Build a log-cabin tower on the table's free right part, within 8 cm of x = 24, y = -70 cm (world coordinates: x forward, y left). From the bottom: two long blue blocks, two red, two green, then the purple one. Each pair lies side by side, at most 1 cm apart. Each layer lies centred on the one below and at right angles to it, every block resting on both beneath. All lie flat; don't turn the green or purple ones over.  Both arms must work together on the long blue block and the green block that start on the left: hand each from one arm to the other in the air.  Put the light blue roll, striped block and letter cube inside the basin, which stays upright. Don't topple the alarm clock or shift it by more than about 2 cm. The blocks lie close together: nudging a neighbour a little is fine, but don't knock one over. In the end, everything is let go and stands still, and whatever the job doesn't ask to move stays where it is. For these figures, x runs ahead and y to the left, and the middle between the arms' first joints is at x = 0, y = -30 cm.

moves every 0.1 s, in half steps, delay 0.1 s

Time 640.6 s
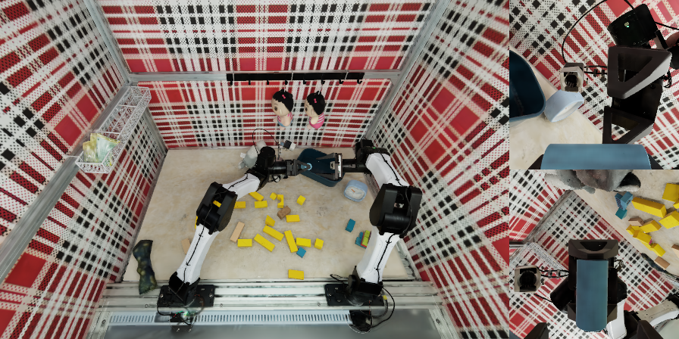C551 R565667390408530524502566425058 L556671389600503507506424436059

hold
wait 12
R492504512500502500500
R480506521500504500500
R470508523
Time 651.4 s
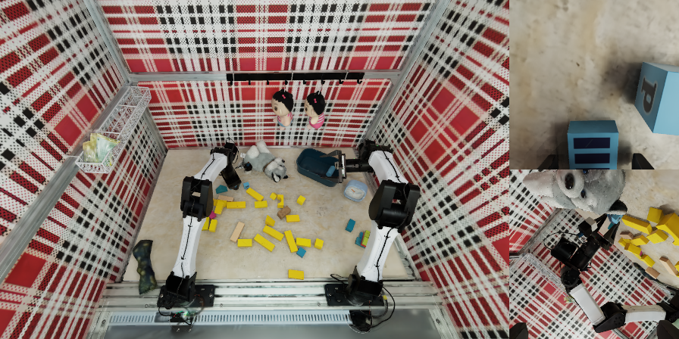C551 R570671393410536524506566425085 L471721399516599506546498411049

R474462480500500513500
R488466480498502513500
R493462483500502513500
R493460483501500512500
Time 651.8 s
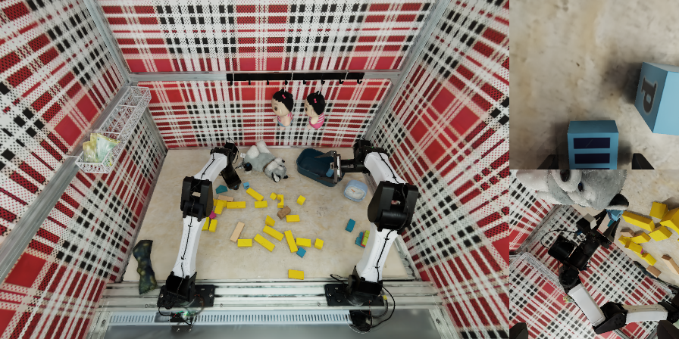C551 R566672393409536523506565424085 L471721399516599506546498411049

R494460481501500512500
R492460480500500513500
R494464481501500512500
R497474487500500509500
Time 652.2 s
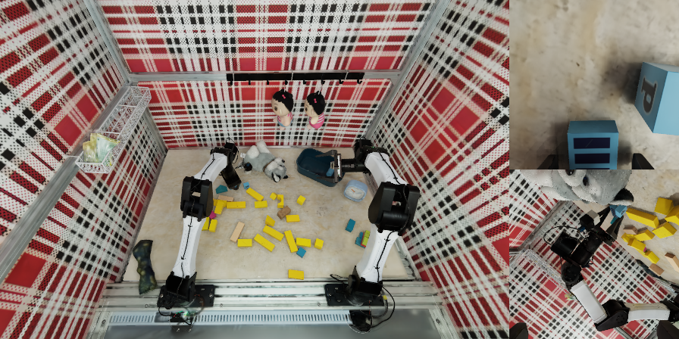C551 R566669392409533524505566425085 L471721399516599506546498411049

R498490495
hold
R503506499
R503506499
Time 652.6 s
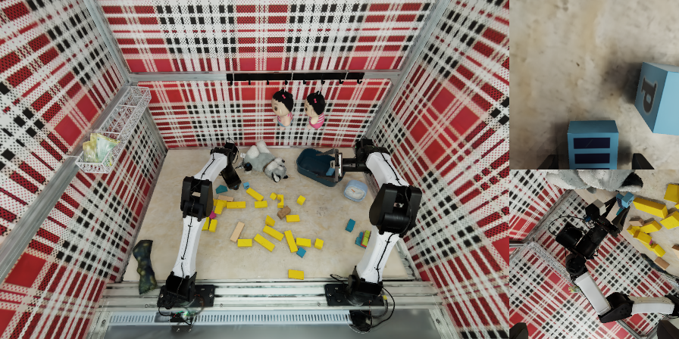C551 R565666391408530524503567426085 L471721399516599506546498411049

R502506501
R502506501
R502506501
R502506501
R502504501
R501504503
R499504502
